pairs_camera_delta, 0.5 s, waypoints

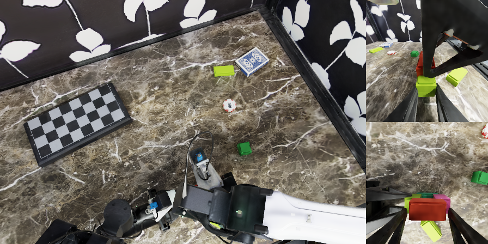R 57 165 663, -15 1 99, 92 -38 14, 74. L 10 194 695, 91 -30 29, 40 84 -37, 31. Camera 759, -1 -39 -92

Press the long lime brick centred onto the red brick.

R: position x=+8 y=-5 z=-39 rotation rx=-0.1 ry=-1.7 rz=-4.5 grip=-1 | L: rotation rx=-0.1 ry=+0.0 rz=+0.0 grip=-9
